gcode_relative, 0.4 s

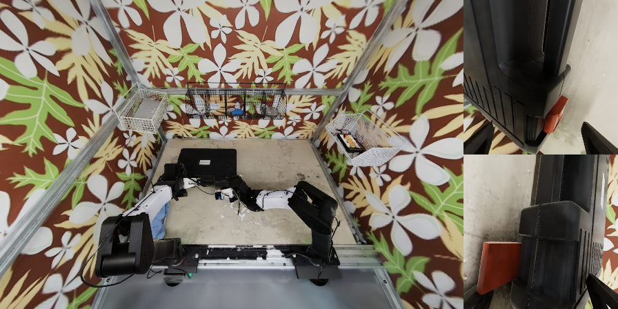R 330 78 51, 65 47 -59, 62 12 78, 93. L 332 331 79, 54 7 -84, -83 -9 -55, 93. Camera -45 63 797, 63 0 -78, 0 -100 0

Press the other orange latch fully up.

T1 G91 G1 X14.3 Y0.1 Z4.9 A-0.6 B6.9 C-0.3 S93.3
